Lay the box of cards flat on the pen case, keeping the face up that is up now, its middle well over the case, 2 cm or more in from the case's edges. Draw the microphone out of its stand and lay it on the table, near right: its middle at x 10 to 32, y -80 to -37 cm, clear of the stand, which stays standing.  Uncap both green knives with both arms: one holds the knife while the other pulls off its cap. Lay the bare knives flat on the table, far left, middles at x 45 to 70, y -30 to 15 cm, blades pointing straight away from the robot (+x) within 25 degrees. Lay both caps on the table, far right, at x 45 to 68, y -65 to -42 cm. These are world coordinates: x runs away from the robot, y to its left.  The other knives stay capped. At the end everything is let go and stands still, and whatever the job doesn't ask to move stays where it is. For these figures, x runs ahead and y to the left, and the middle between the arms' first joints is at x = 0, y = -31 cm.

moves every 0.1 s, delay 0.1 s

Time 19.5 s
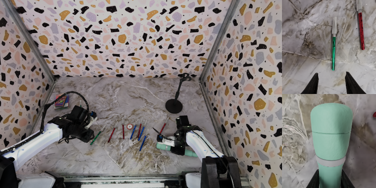C550 R549718331484598508526496596032 L434703345515595528589500454045

R502505491495499499500
R501505490495499499500
R501505490495499499500
R501505490495499499500
R502505491495499499500
R502505491495500499521
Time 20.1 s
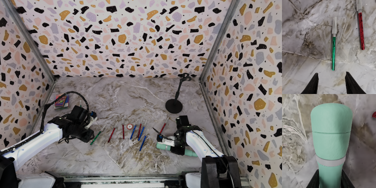C550 R549718331484598508526496596032 L434703345515595528589500454045

R502505491495500499521
R501503492496499499513
R501499496
R501498498
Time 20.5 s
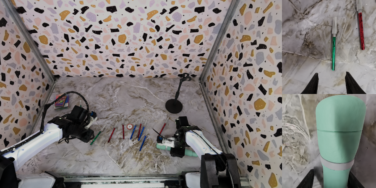C550 R549720329485599504526500597053 L434703345515595528589500454045

R501498499
R500483501 L504512502500501500495
R500468502 L508524504500502500495
R499454503 L511535506500502500494
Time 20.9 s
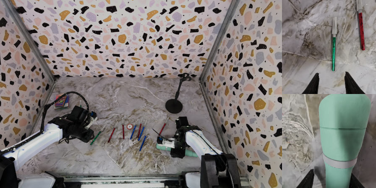C550 R550717328485599502526502597053 L434706345515595528589500454041

R499462502 L510527507501502500494
R492470503497505502500 L510520508503502499494
R485475506493510505500 L509515510504501498494
R475479517492517508500 L507520507503501498495
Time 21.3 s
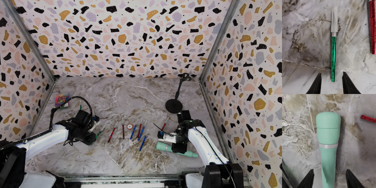C550 R549705331485599504527501596053 L435715346515595527588500453033

R469485524492522511500 L506523504
R464492525491526513500 L505515503
R463493527491528514500 L506506505
R461492531493528514495 L506502504
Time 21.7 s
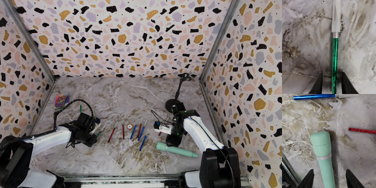C550 R541703338478597498545512588053 L436720346515595528588500453030

R460490535494529515495 L504502501
R459490536494529515500 L504502500
R459490537494529515500 L503503499
R458491537494528515500 L503502499
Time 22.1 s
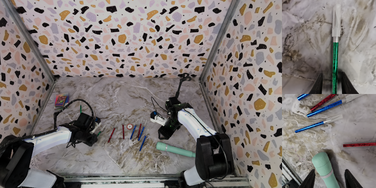C550 R531702346468595497564524573049 L436720347515595529588500453030

R458490538494528516500 L502502499
R460490536495527515500 L502502499
R464490534496524514500 L502502499
R468490530497521513500 L501502499
